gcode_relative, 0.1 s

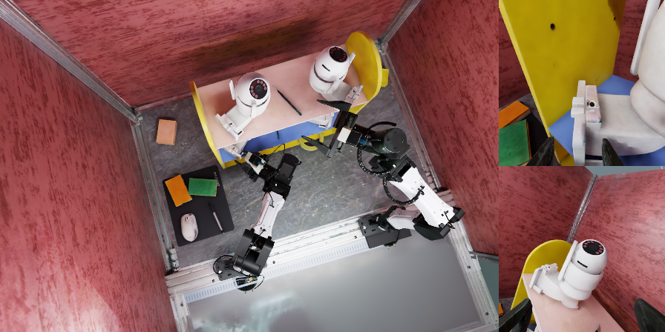R 364 -13 555, 55 81 19, 71 -58 40, 90. L 391 184 191, 74 65 -17, 66 -75 -1, 38. Camera 186 209 1328, 14 -4 -99, -29 -96 0

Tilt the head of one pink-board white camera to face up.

T1 G91 G1 X0.0 Y0.0 Z0.0 A0.0 B0.0 C0.0 S91.1
T2 G91 G1 X0.0 Y0.0 Z0.0 A0.0 B0.0 C0.0 S37.9
